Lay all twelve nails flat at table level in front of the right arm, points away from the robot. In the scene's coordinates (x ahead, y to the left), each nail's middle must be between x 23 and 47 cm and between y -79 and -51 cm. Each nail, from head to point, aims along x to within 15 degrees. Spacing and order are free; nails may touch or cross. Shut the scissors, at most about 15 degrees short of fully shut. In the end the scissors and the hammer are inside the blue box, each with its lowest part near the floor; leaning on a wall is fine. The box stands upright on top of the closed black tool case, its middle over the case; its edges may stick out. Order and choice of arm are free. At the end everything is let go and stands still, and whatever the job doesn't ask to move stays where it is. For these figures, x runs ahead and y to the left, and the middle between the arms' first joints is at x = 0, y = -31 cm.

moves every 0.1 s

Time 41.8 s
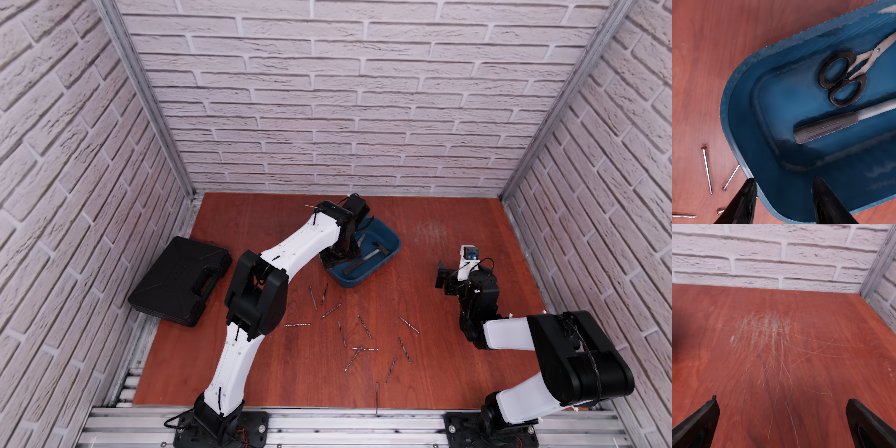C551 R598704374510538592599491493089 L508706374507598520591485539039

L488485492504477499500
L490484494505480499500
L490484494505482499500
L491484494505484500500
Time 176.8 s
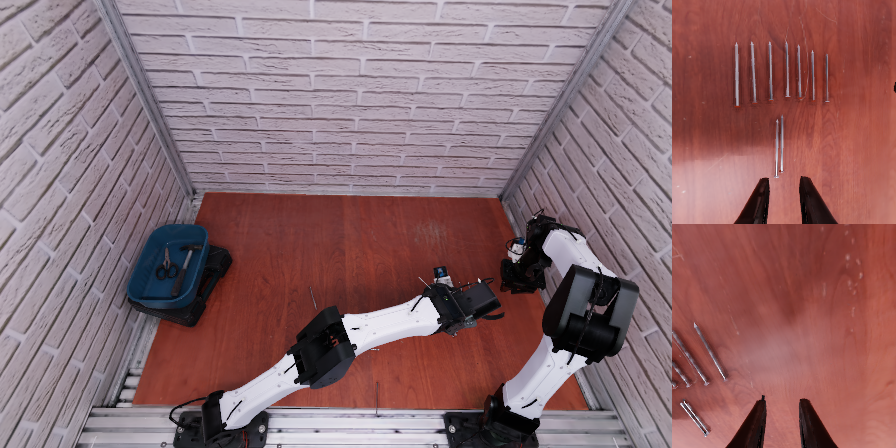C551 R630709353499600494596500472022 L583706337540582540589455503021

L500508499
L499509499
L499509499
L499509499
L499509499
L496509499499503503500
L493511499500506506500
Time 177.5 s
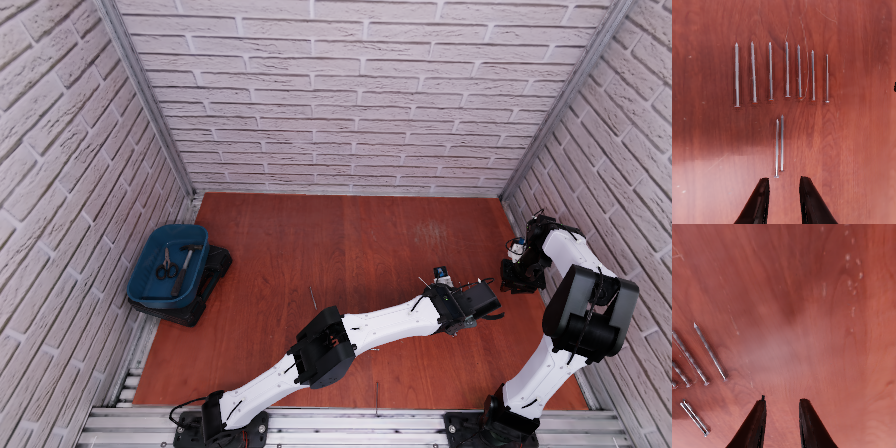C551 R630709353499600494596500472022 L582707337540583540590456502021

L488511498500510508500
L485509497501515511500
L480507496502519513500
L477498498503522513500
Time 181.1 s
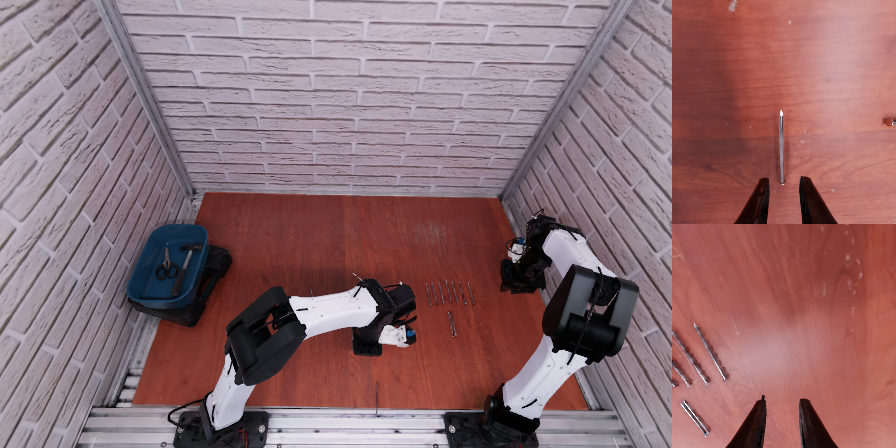C551 R630709353499600494596500472022 L524719322498600496501496400021

hold
L504512502500500500507
L507522503500500500507
L506525502
L504528501
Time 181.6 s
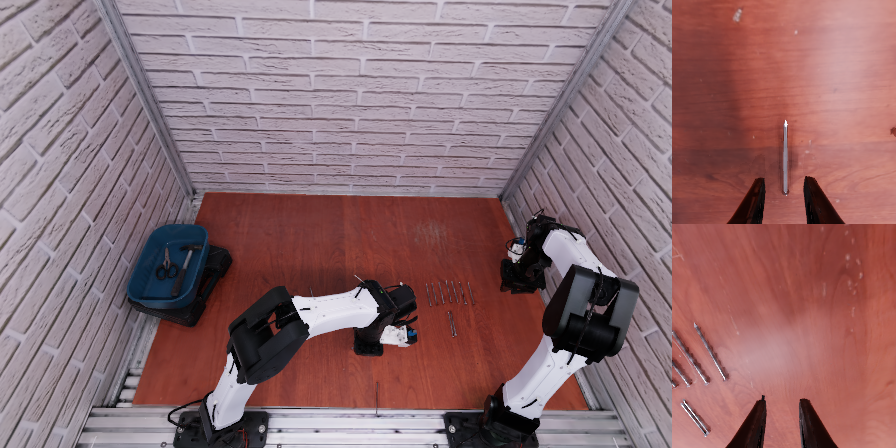C551 R630709353499600494596500472022 L525721322499600496501496400027

L501525500
L502522501
L502522501
L502523500
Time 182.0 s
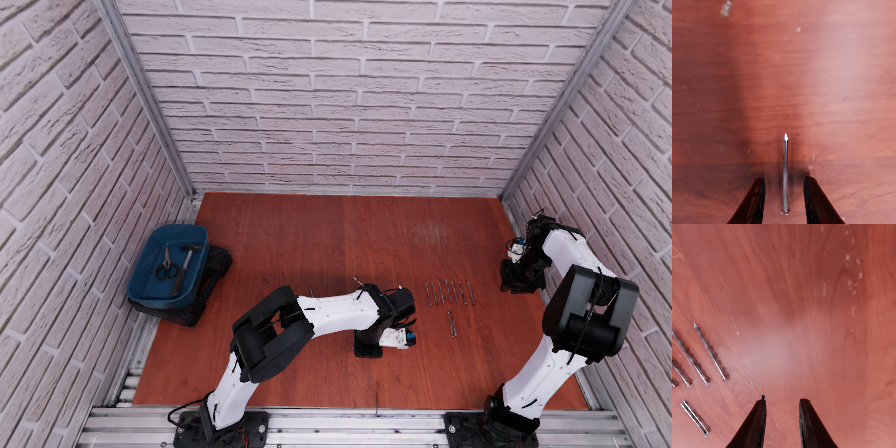C551 R630709353499600494596500472022 L525725322499600496501496400027

L501516500500500501483
L501508500500500501483
L500506500500500501479
L500506500500500502489
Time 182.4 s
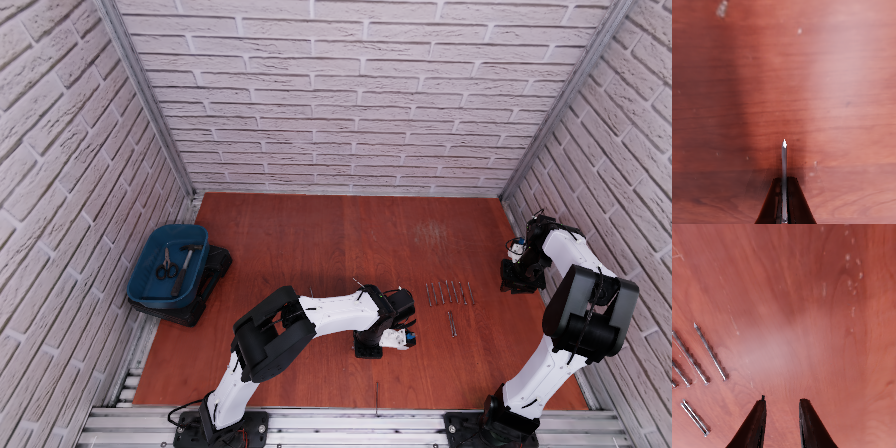C551 R630709353499600494596500472022 L525726322500600496501496400002

L499489500
L499471499
L500472500
L501478501
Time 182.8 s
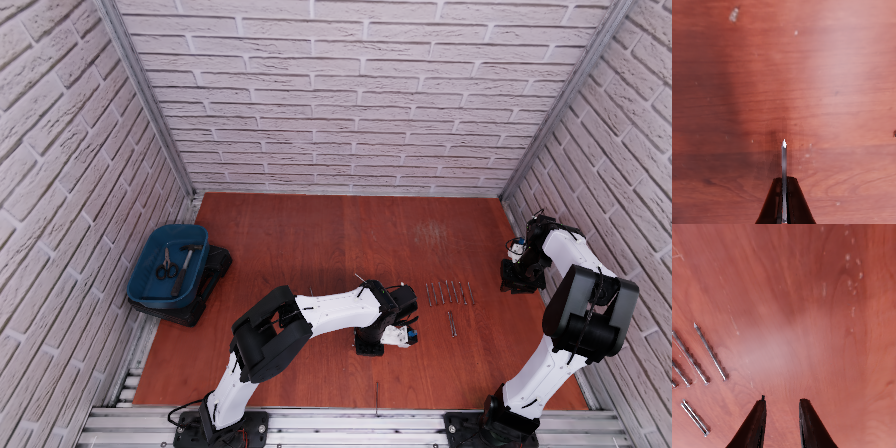C551 R630709353499600494596500472022 L525720322499600496501496400002

L500489499
L499495499
L501496500
L503496502
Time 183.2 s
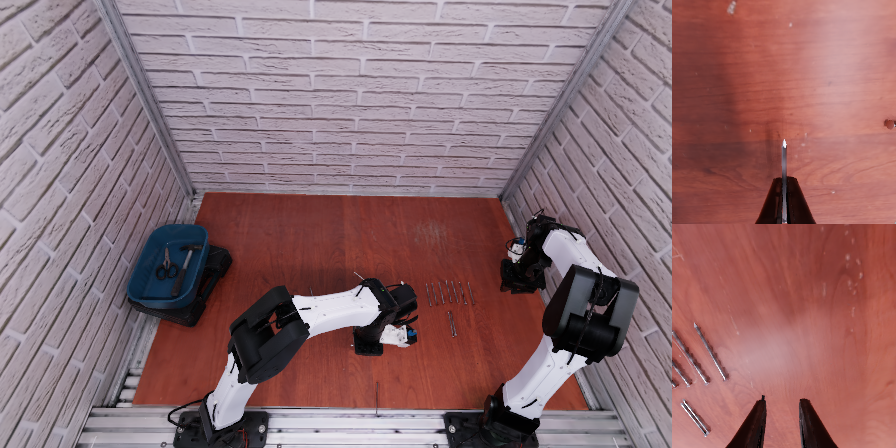C551 R630709353499600494596500472022 L524719322497600495501495400002

L503496503
L503497503
L501499501
hold
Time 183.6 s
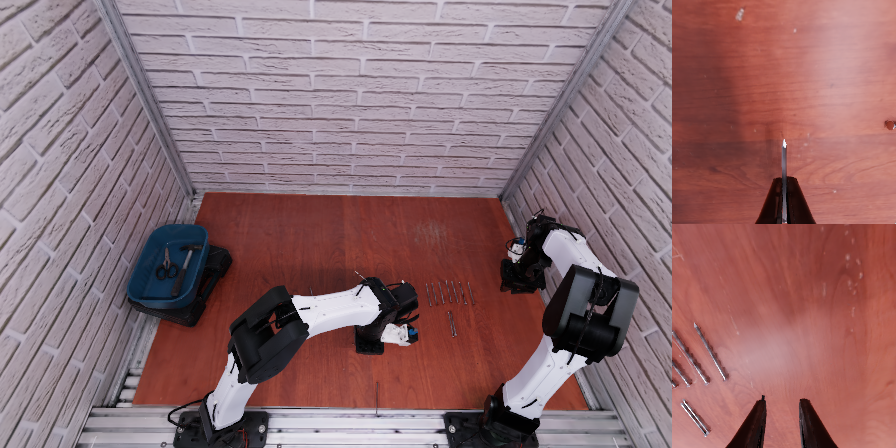C551 R630709353499600494596500472022 L525719322498600496501496400002

hold
hold
L504495502500496498499
L507491503500492496499
L515486505500486494499
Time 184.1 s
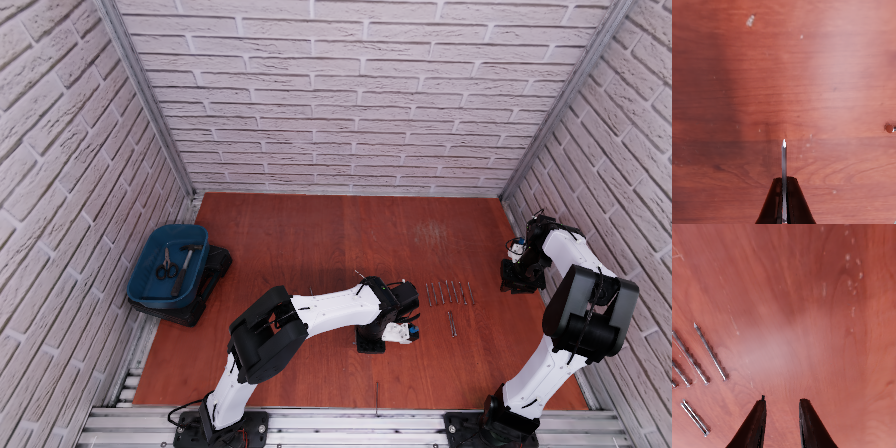C551 R630709353499600494596500472022 L525718323499600496503496400002

L520483505499481493499
L527485505497477492499
L529490505496475491499
L530500505494473492499
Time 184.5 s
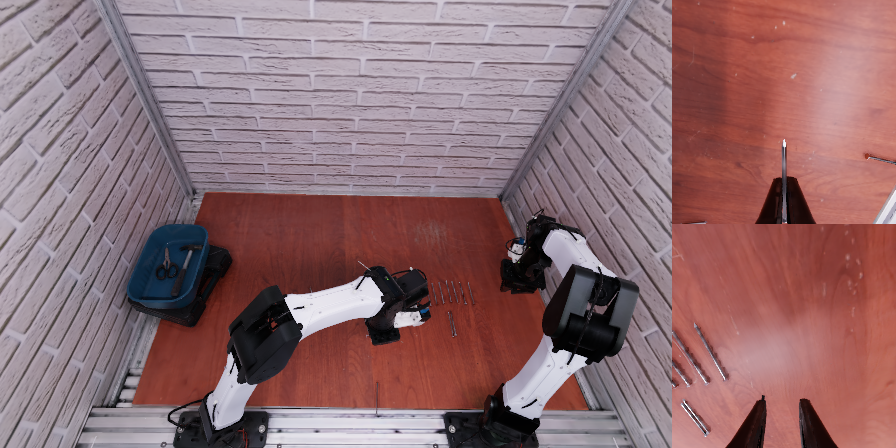C551 R630709353499600494596500472022 L534709326512599500525497403002

L531509505492472494499
L534516506490472494499
L535517506490472493499
L535516506490472493499
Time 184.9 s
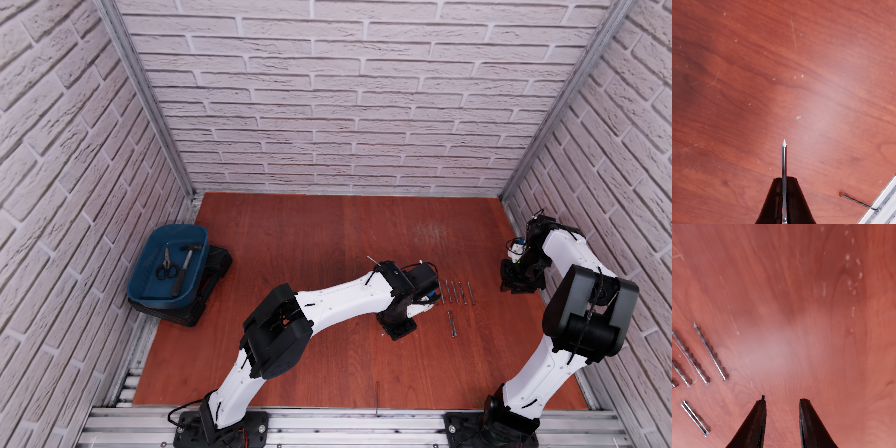C551 R630709353499600494596500472022 L544708328520598498549489413002

L536515507490472492499
L538514508490472491499
L538516508489472491499
L538516508489472492499
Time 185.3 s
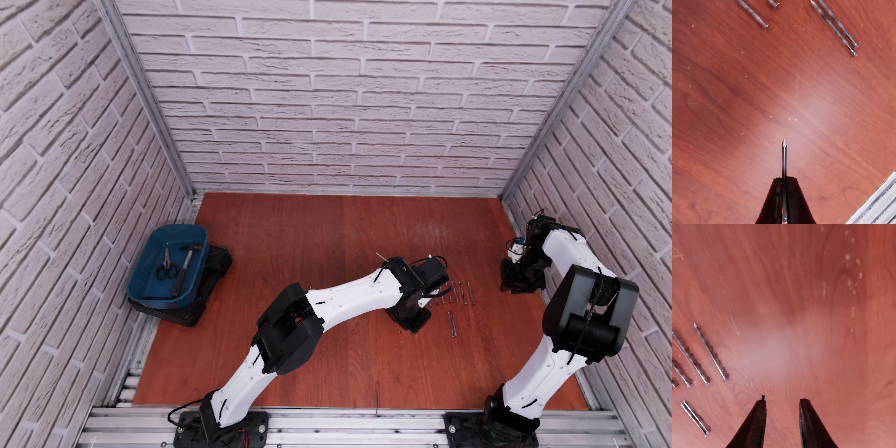C551 R630709353499600494596500472022 L554708331530596498569478431002

L539516509488473491499
L539517509488473491499
L539517508487474491499
L538519508487475492499
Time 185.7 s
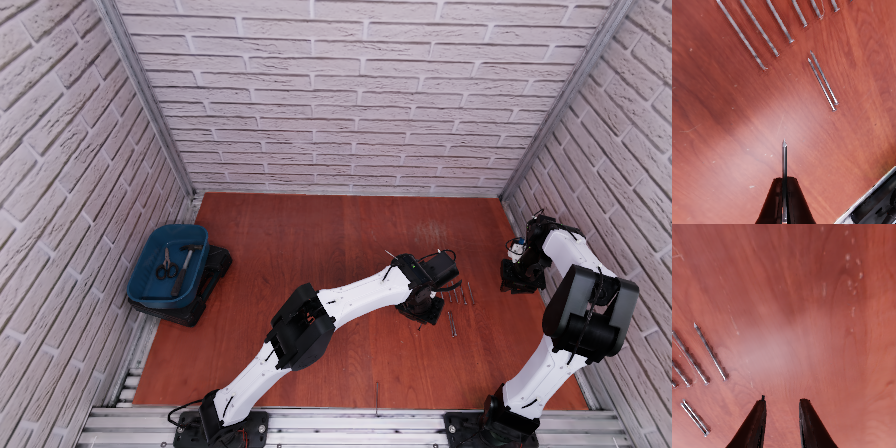C551 R630709353499600494596500472022 L565708335539592499581465453002

L537520507486476492499
L534525505486477493499
L531528504486478493499
L529535504485478493499
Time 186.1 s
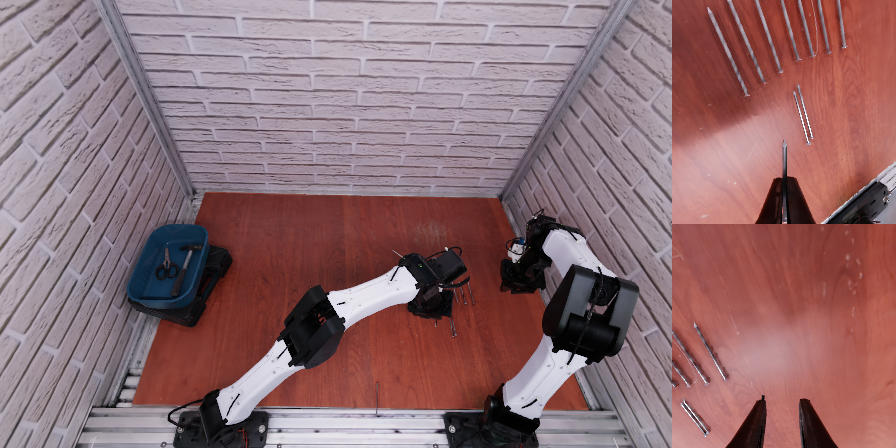C551 R630709353499600494596500472022 L575710337547588499586454477002

L529539505485477492499
L525541504486480492499
L521541504488482493499
L515540502492489495499
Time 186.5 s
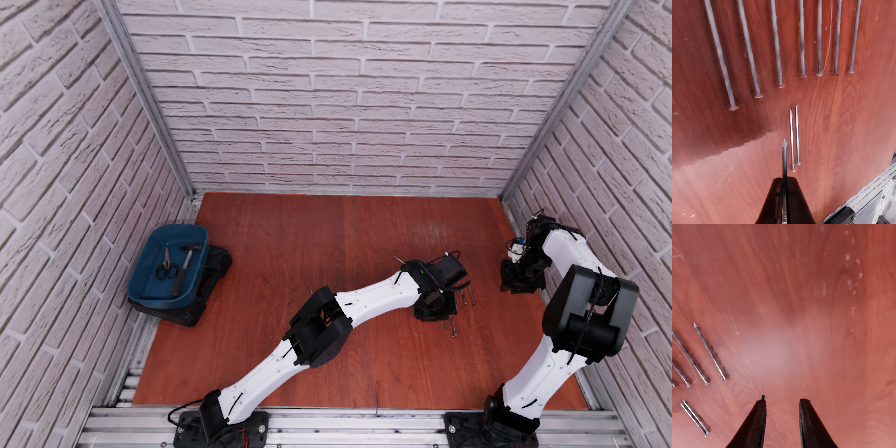C551 R630709353499600494596500472022 L581716338553584500584447499002

L512541501494493497499
L508540500496497499499
L506538500497499500499
L504533499497500501514
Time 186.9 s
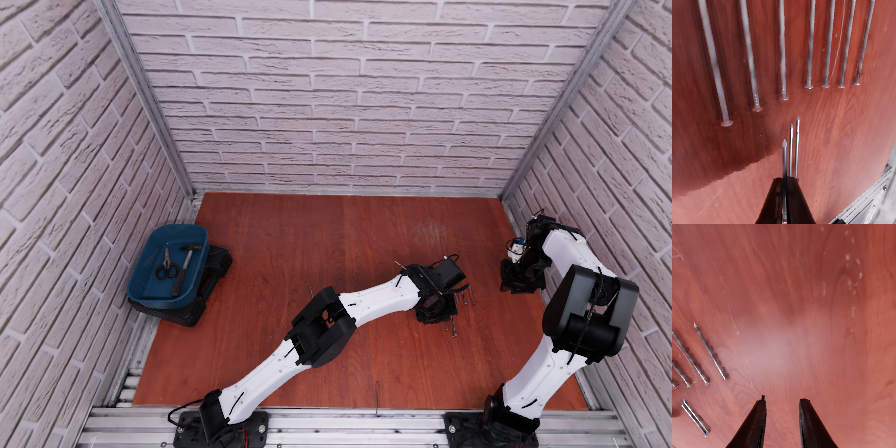C551 R630709353499600494596500472022 L583719338556583501583444505003

L502530498498500502513
L499517496498501502518
L496505496498501502509
L494494495498501502505
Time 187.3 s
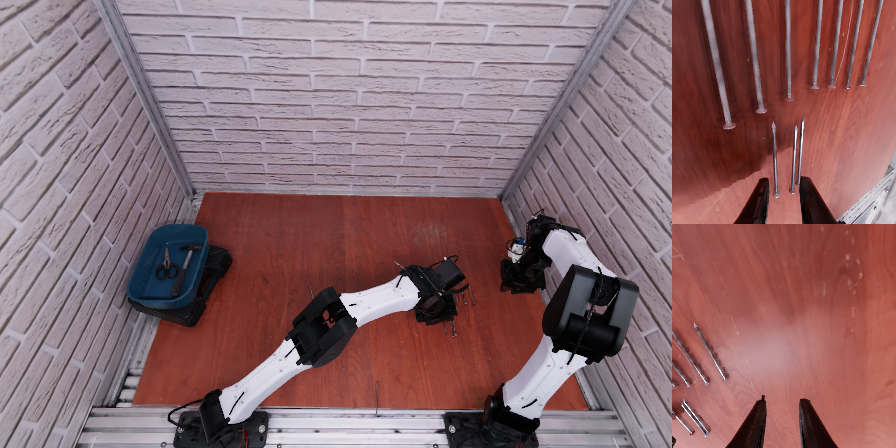C551 R630709353499600494596500472022 L583721338555584500584445505021

L492483494
L492469494
L493455495
L497462497501501497500
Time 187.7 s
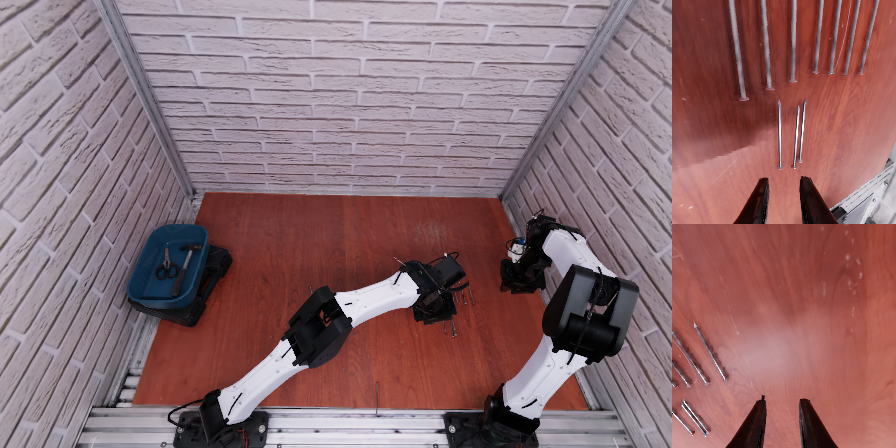C551 R630709353499600494596500472022 L580714336553585499585447506021

L499476498
L500493498
L500503498
L500504498
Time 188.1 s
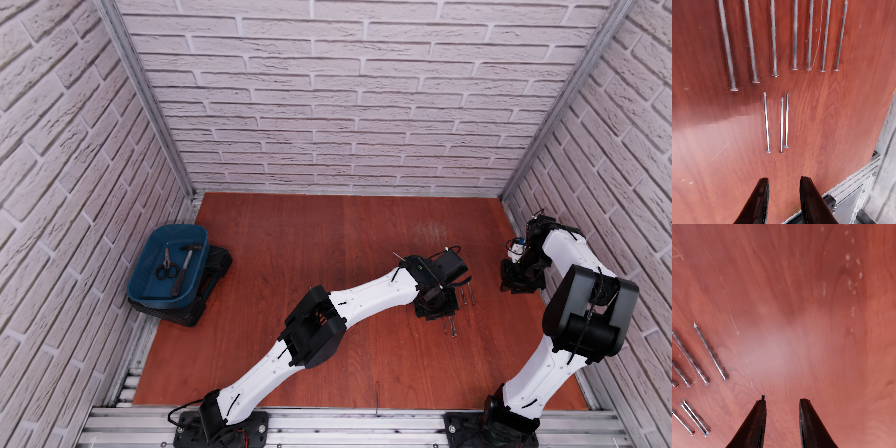C551 R630709353499600494596500472022 L580709336554584500584446505021

L501504499
L501504499
L501504499
L501504499
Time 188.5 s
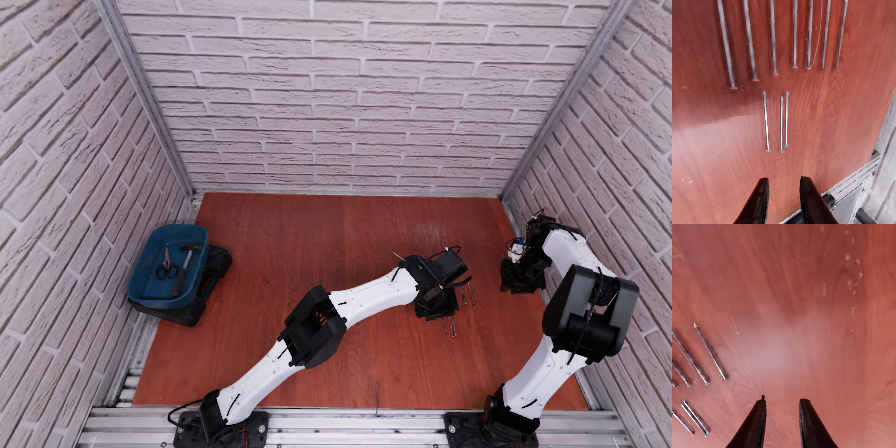C551 R630709353499600494596500472022 L580709336555584499584446505021

L501504500
L501504500
L501503500
L500503500
L500503500
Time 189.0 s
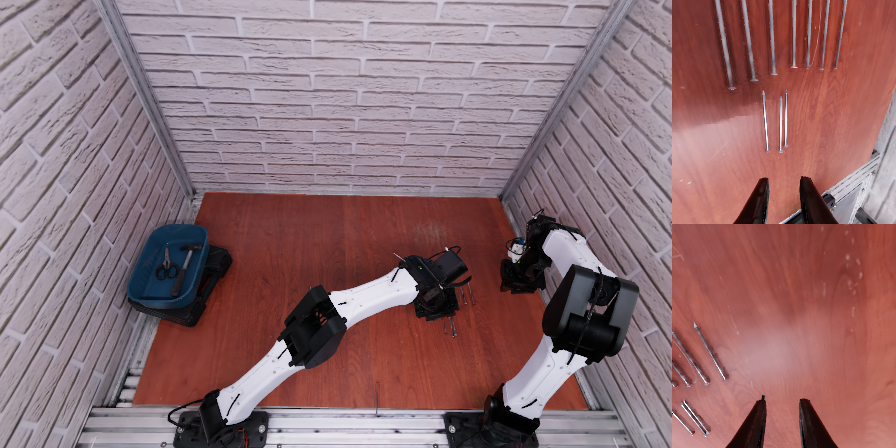C551 R630709353499600494596500472022 L580709336555584499584445505021

L500503500
hold
hold
L495502502502503501500
L489502503504506502500
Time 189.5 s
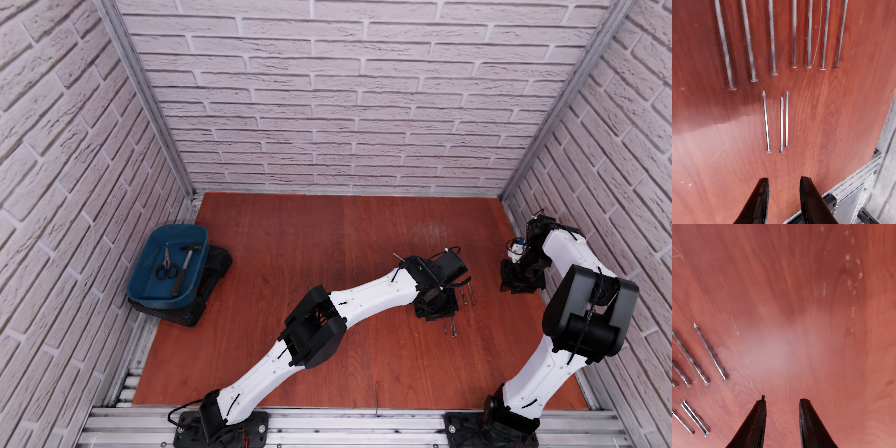C551 R630709353499600494596500472022 L579710336554584498584446503021

L481501504507512504500
L476495505510516504500
L471485510513520503500
L467479513514522502500
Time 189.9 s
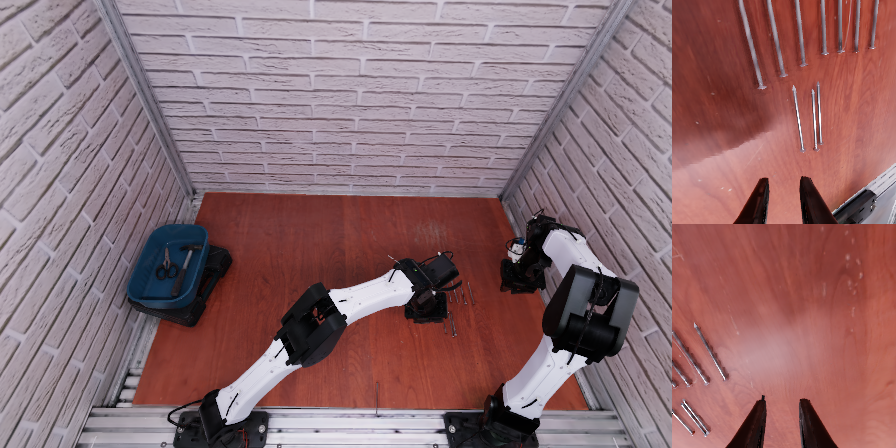C551 R630709353499600494596500472022 L573715335549587495587451489021

L466478514515524502500
L465482512515525503500
L464486510514526505500
L463489509514526505500
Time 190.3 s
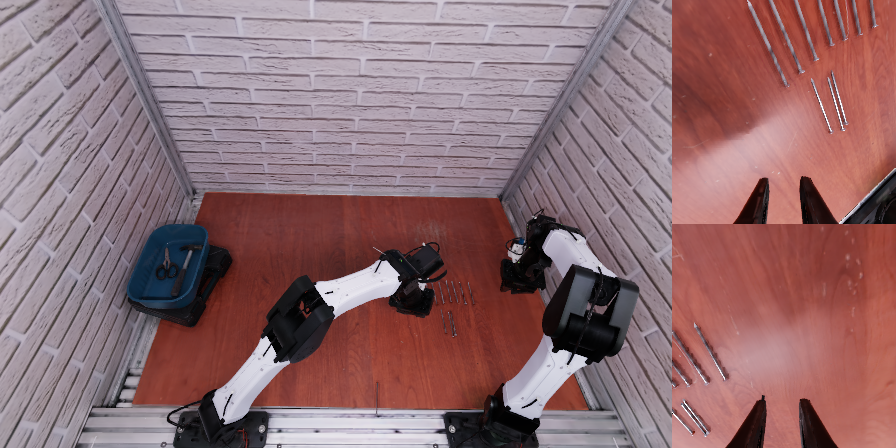C551 R630709353499600494596500472022 L562713340545589495581457461021

L463489509514526505500
L462488509514526506500
L463486510514527505500
L463486510513527505500
